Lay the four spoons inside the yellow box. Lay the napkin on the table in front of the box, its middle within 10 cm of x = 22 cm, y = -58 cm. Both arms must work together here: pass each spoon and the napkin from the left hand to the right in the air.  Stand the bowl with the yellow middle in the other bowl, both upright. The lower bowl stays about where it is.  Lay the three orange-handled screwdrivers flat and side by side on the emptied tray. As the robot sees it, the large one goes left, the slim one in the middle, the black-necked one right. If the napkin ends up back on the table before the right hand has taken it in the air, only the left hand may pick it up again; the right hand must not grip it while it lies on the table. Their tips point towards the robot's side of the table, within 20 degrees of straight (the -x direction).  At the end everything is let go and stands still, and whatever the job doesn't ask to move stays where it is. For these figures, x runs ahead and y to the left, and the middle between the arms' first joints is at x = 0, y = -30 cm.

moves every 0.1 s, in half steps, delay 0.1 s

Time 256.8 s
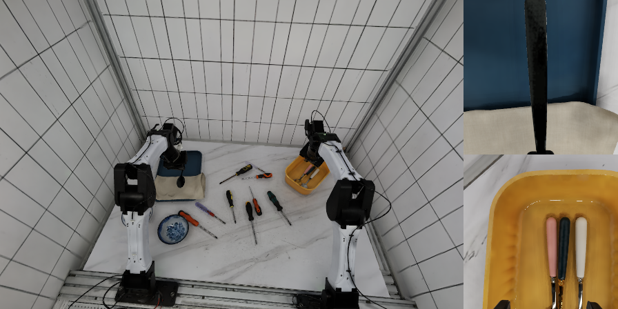C548 R595685409524588541571513431050 L447696403524596516597475505005

R398470499528488540500 L564422474513500437496
R398468505530488540500 L566416476515500436496
R398466505532490541500 L568412478515500436496
R398462505532490541500 L568412478515500436496
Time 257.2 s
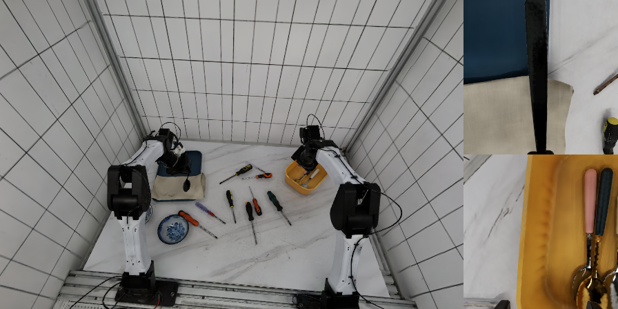C548 R581685404506588547571529436050 L456694397550586514586449507005

R398460505532490541500 L568412478514500435496
R398458507532488541500 L566412478514500435496
R398458505532488543500 L564410478514500435496
R398458503532488543500 L565406480516500434496
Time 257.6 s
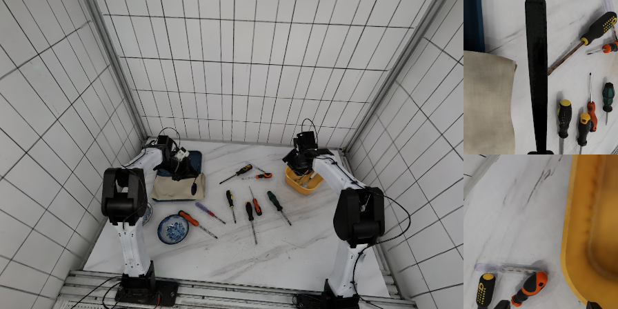C548 R567685401488583555568547444050 L465691390571569514568427509005

R398456503530488544500 L565404480516500432496
R396452503532488543500 L567402480518502432496
R396450503532488543500 L567400480518504432496
R396450501532488543500 L571398480520506432496
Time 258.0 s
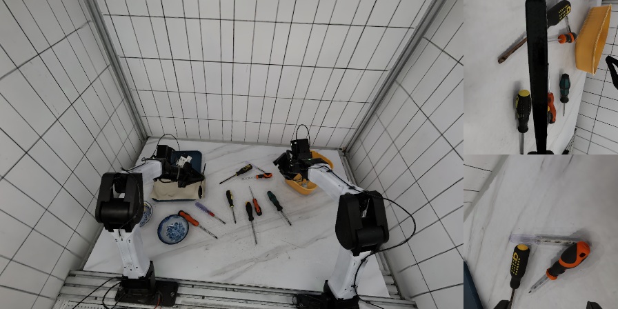C548 R553685399471574561561563452050 L473688385587546517544411513005

R398448503532488545500 L571394480522506432496
R400446503532488545500 L567390482524506434496
R400444501532486545500 L553388489527506443496
R398440499534486545500 L545392490528506449496
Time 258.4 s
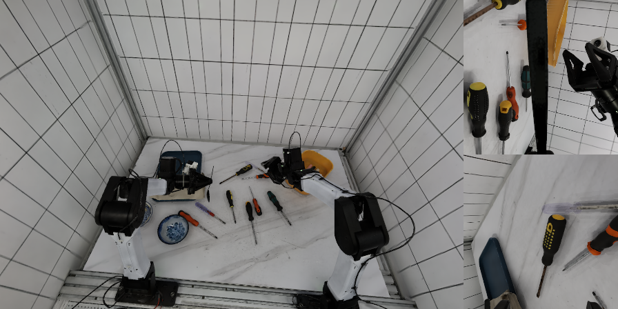C548 R539685396455562564550577461050 L482685381596522519519403514005

R397438497534486545500 L533414489523508462496
R399440495532486547500 L521432490518508474496
R401444495532486547500 L510438495519506484496
R403454494530486546500 L504444498519504490496
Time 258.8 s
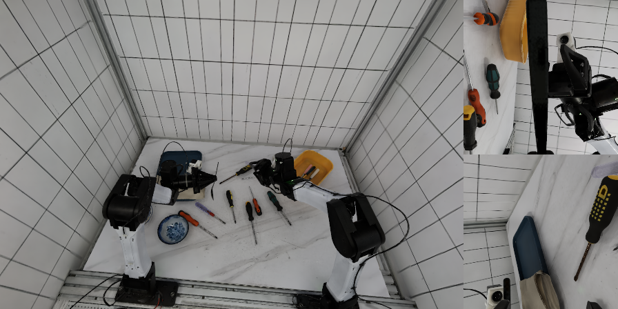C548 R524681394440544567536589473050 L487679380598505518504401510005

R403468492526486544500 L504458498515502493496
R411478490522488540500 L502466498512502495496
R433480492519490534500 L502472498510502497496
R445476495519492530500 L502478498508502497496
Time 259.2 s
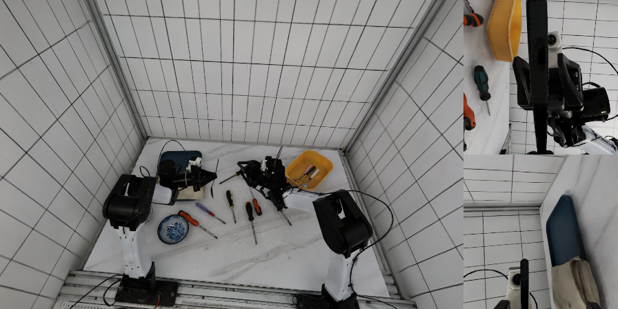C548 R510678392430526566521596484050 L487676380598502517501400506005

R455476496516494527500 L502482500506500499496
R457482494514494523500 L502484500506500499496
R459486492512494521500 L502486500
R465490493512494517500 L502488502
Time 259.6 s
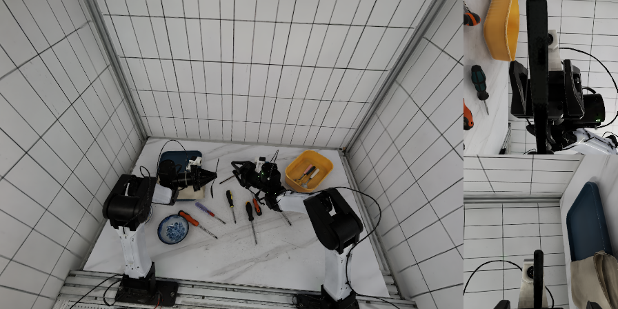C548 R503676391425515565511599490050 L487675380599501517500400505005

R476492496509496513500 L500488502
R478492498509496513500 L500490502
R478490498509496513500 L500492502
R474492496509496513500 L500496502
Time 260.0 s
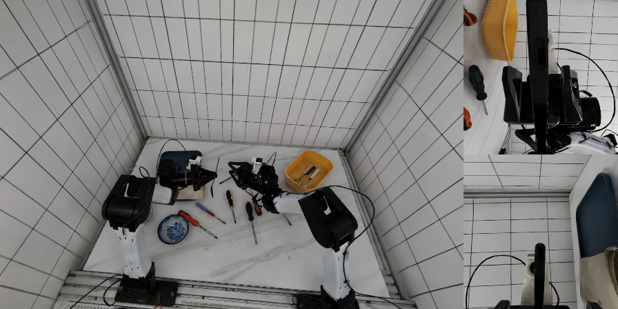C548 R500676391424509564506600493050 L487674379599501517500400504005

R472492496507496513500
R478490498507496511500
R486488501507498509500
R490486505509498507500
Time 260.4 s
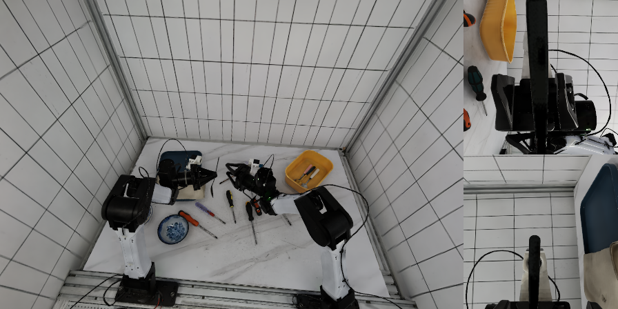C548 R498676389422507563503600494050 L487673379599500517500400503005

R490488505506500505500
R490490505506500505500
R490492505506500505500
R492492505506500503500
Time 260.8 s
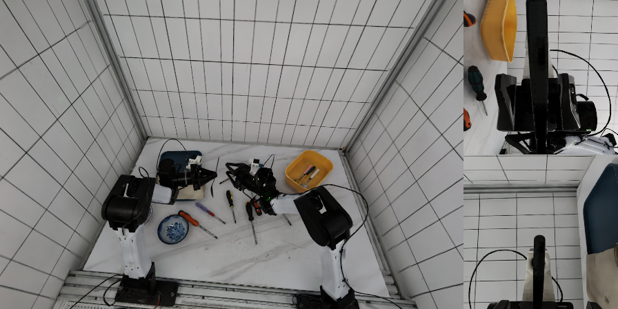C548 R497676390422505563502600495050 L487673380599501517500400503005

R496494502
R498494502
R500496502
hold
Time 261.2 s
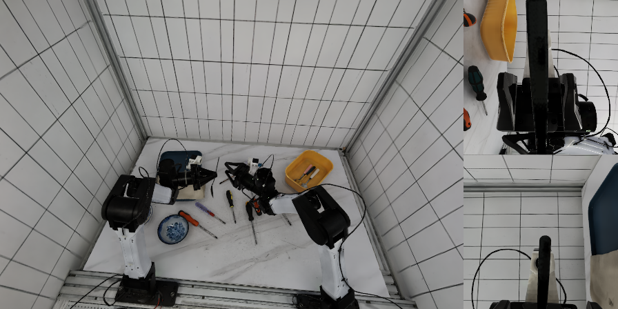C548 R496675390422502562501600497050 L487673379599501517500400503005

hold
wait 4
L516500499
L532500495
L543500492
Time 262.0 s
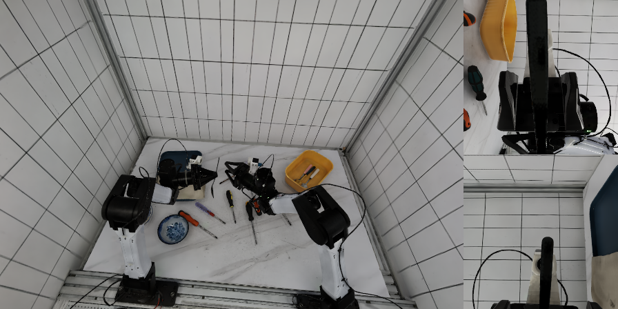C548 R496674390422502563500600498050 L488673379599501516500400503005

L541502492
L532502497
L524502500
L520502502
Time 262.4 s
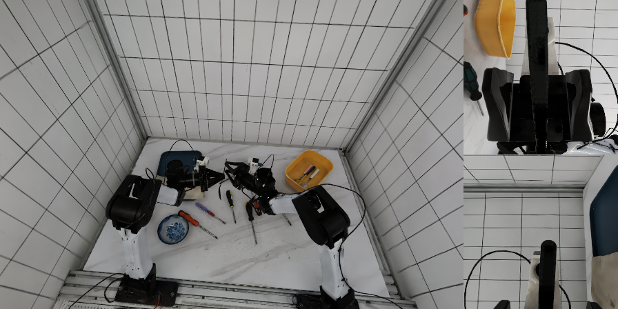C548 R496674390422502563500600498050 L496673377599501515500400503005

L516502501
L516502501
L514502501
L516502501
